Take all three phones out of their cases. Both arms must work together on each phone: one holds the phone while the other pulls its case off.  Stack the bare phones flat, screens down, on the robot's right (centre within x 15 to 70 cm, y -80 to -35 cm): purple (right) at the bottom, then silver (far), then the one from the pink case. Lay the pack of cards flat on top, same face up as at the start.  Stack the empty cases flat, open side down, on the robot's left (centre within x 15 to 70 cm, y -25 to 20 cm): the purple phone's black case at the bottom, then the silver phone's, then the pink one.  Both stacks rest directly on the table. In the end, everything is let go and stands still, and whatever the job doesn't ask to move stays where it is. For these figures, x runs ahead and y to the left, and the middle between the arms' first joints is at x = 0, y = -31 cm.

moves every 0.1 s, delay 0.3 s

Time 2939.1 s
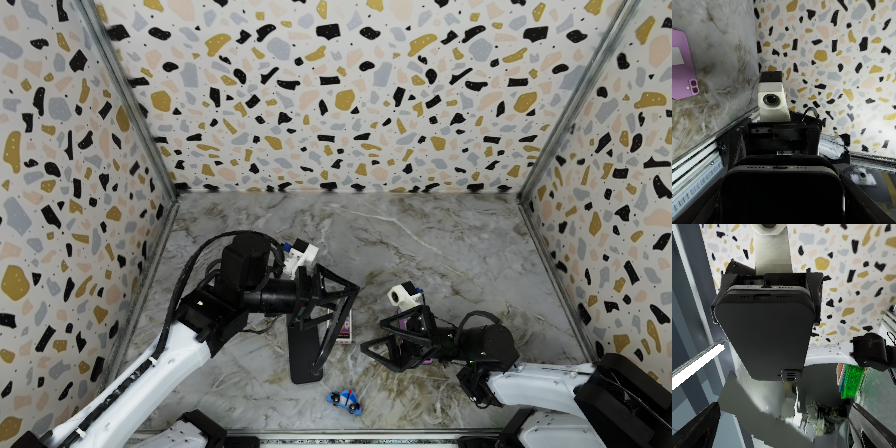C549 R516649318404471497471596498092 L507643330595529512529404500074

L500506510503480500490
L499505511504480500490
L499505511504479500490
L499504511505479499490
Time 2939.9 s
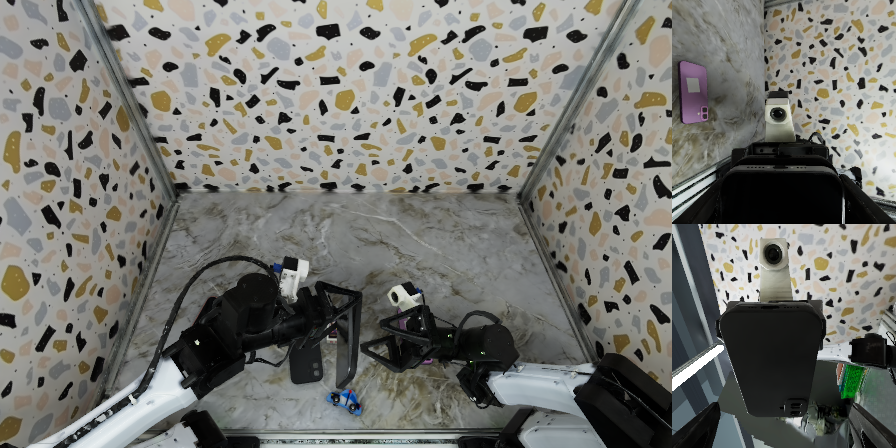C549 R516649318404472497472596497092 L508645329586529541532405502074

L498500509502494497490
L500500506501496497490
L501500505501497497490
L501499503501498498490
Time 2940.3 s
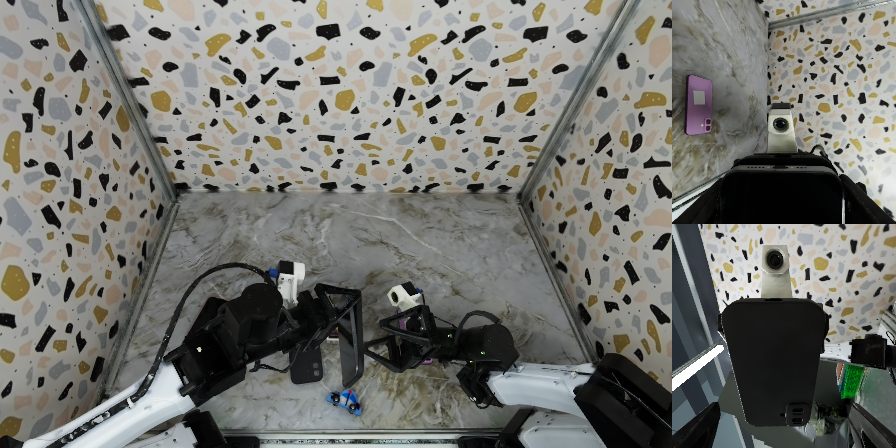C549 R516649318404472497472596497092 L507645330582529549532405503074

L501498502
hold
hold
L500502500
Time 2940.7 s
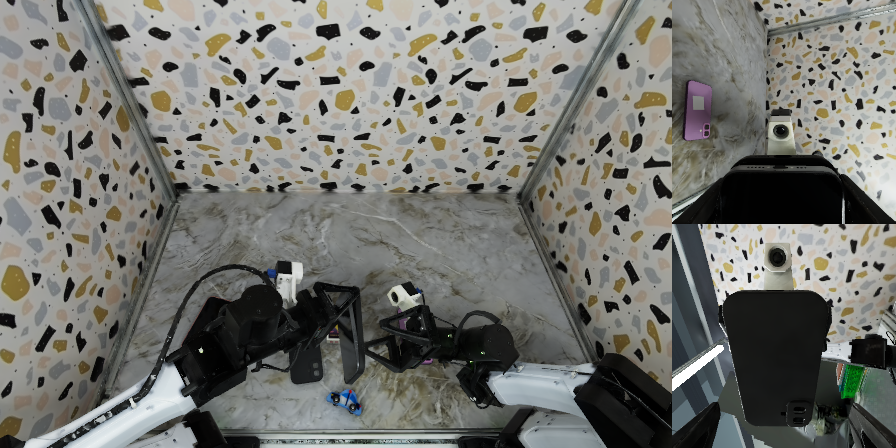C549 R516649318404472497472596497092 L507645331581527552530405503074

L500502499
L500502499
hold
hold
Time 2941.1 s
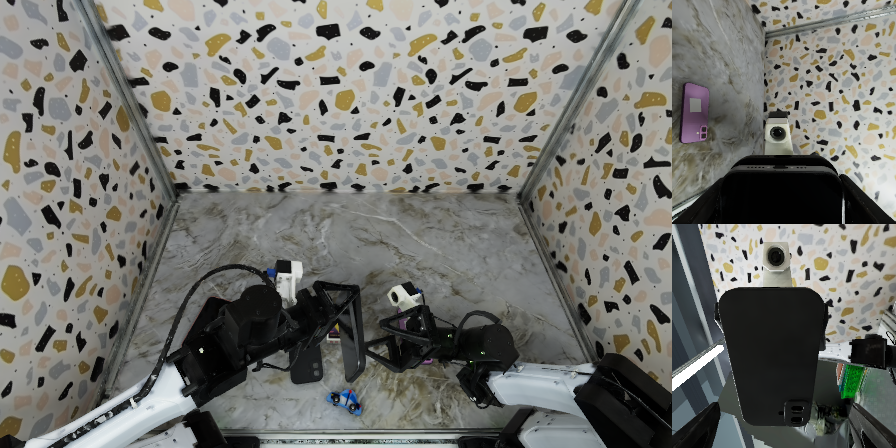C549 R516649318404472497472596497092 L507645332581526553530404502074

R494496500
R488492500500500498500
R483487500501500497500
R480483501502501497500
R485488502
R490496504
R493499503
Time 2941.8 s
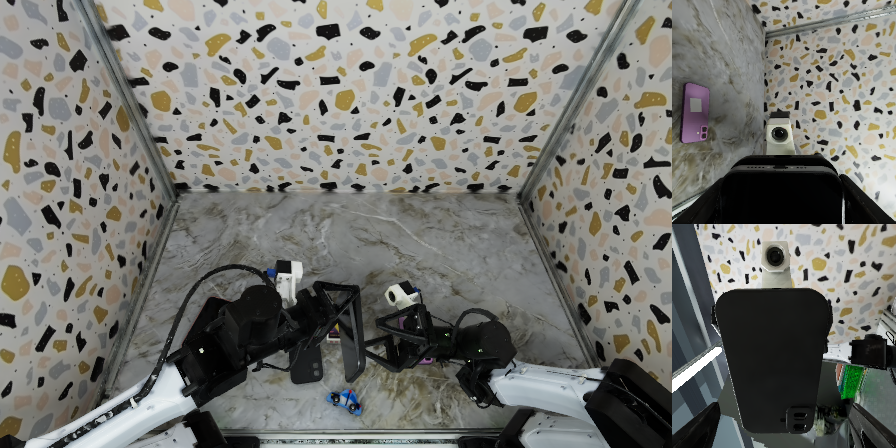C549 R514647318404473497473596497092 L507645332581526553530405502074

R495496502
R496493500
R496492499502499502500
R497492499502499502500
